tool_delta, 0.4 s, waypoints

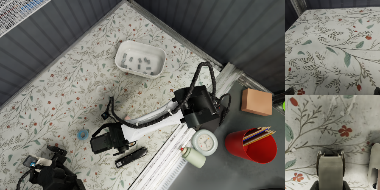R -91 729 28, -11 99 12, 75 0 67, 21. L -421 698 -78, -84 39 37, 45 16 88, 96. Camera 760, 0 96 27, 100 0 0

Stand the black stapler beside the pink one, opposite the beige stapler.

R502501488500500500520 L500500500
